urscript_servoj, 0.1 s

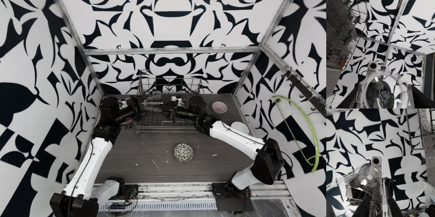R joints 41 89 71 15 -33 99, 308 79 353, 28 96 -5, -20 0 -98, 22. L joints -9 62 62 -9 38 -100, 323 140 374, 64 -75 -15, 31 7 95, 68. Camera -120 67 885, 63 -1 -78, -2 -100 0
servoj([0.7172, 1.5588, 1.2413, 0.2563, -0.5809, 1.7273]) # right
rq_move(190) # right
servoj([-0.1593, 1.0907, 1.0907, -0.1638, 0.6569, -1.7391]) # left
rq_move(55) # left

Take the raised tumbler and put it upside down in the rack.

servoj([0.6149, 1.4265, 1.1552, 0.1934, -0.6943, 1.7117]) # right
rq_move(191) # right
servoj([-0.1581, 1.0951, 1.0878, -0.2197, 0.5972, -1.6484]) # left
rq_move(173) # left
